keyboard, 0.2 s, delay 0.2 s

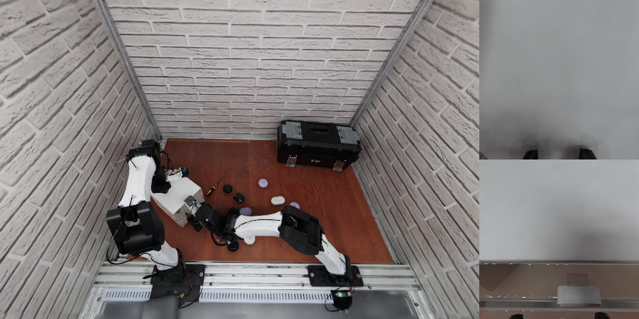R -194 786 349, -71 44 54, 61 0 79, 43. L -310 716 417, -7 99 9, 38 11 -92, 26. Camera 877, 1 78 63, 100 -2 0

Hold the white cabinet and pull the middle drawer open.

R> a1 f2
